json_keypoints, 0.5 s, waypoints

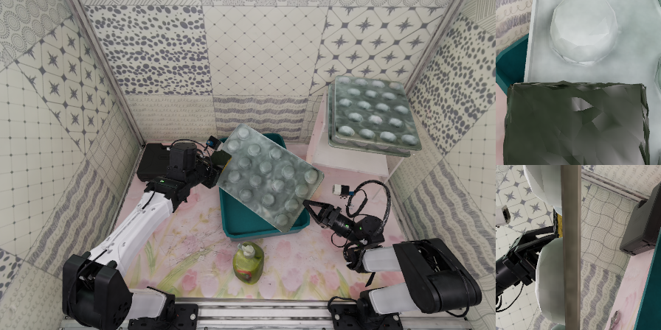R 281 -136 206, 55 82 13, 37 -10 -93, 4. L 395 162 261, 76 -38 -52, -52 -84 -15, 51. Camera -119 55 884, 64 0 -77, 0 -100 0
{"right": {"points": [214.4, -234.7, 190.9, 276.5, -134.7, 217.1, 285.2, -137.1, 195.2]}, "left": {"points": [303.9, 207.3, 323.7, 376.7, 131.8, 255.5, 414.0, 191.3, 266.5]}}

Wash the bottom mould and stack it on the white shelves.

{"right": {"points": [213.7, -235.5, 195.9, 274.7, -135.4, 223.6, 282.8, -137.3, 205.4]}, "left": {"points": [254.1, 174.4, 303.0, 327.4, 99.9, 235.4, 363.3, 154.8, 246.6]}}
